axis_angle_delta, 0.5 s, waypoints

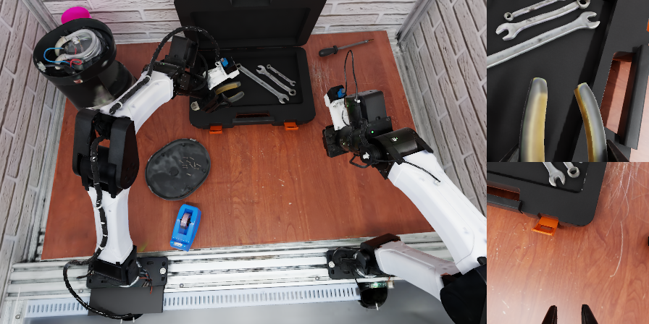R 306 -217 165, 53 16 -83, 28 -96 0, 18. L 477 52 90, 22 -64 -74, -94 -34 1, 60. Camera -21 19 856, 35 -2 -94, -4 -100 1

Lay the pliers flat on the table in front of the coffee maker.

right position: 0.0 0.0 0.0; gripper: 1.9
left position: -13.0 15.1 7.5; rotation: 0.03 0.14 0.99 8.1; gripper: 1.9
